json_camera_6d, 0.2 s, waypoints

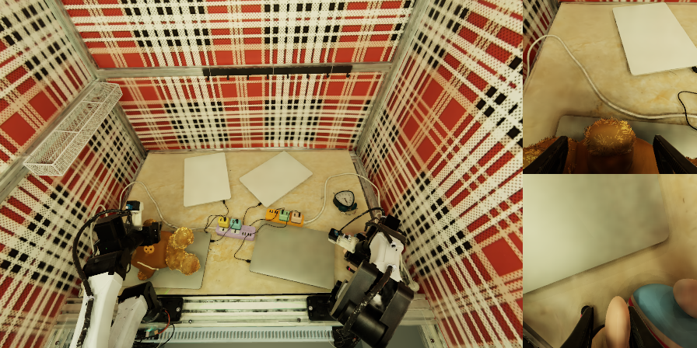R 316 291 810, -15 45 88, 53 -72 45, 33. L -398 182 790, -2 -19 98, 100 -4 2, 78. Camera 870, -2 -64 -77
{"right": {"position": [0.316, 0.291, 0.810], "rotation": [-0.837, -0.531, 0.130, 0.527, -0.720, 0.452], "gripper": 0.033}, "left": {"position": [-0.398, 0.182, 0.790], "rotation": [-0.037, -0.982, -0.188, 0.999, -0.041, 0.016], "gripper": 0.078}}

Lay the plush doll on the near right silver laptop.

{"right": {"position": [0.318, 0.292, 0.819], "rotation": [-0.839, -0.527, 0.135, 0.529, -0.731, 0.431], "gripper": 0.034}, "left": {"position": [-0.395, 0.150, 0.767], "rotation": [-0.037, -0.984, -0.174, 0.999, -0.040, 0.015], "gripper": 0.077}}
